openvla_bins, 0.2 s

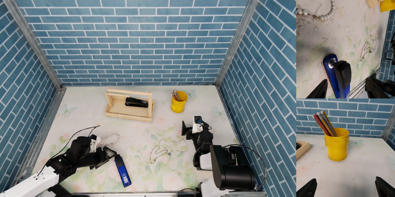R 239 129 907, -6 -62 78, 100 -9 0, 93. L -182 283 810, 66 15 74, 66 -59 -46, 60. Camera 884, 0 -65 -76

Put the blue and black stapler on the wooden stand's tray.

128 128 128 128 128 128 255 132 137 129 121 130 120 167
